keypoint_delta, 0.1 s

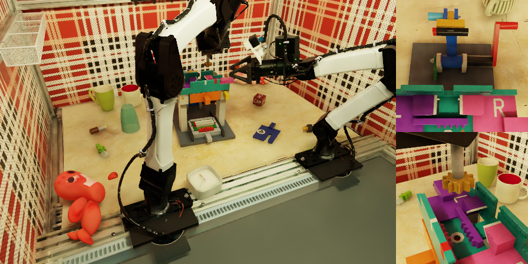R 126 373 901, -98 15 16, 16 -3 99, 46. L 34 306 909, -14 69 71, 97 -3 22, 20. Camera 640, 0 58 82, 100 0 0

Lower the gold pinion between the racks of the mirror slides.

R501499506503513482498522491 L497506509460507487499504493
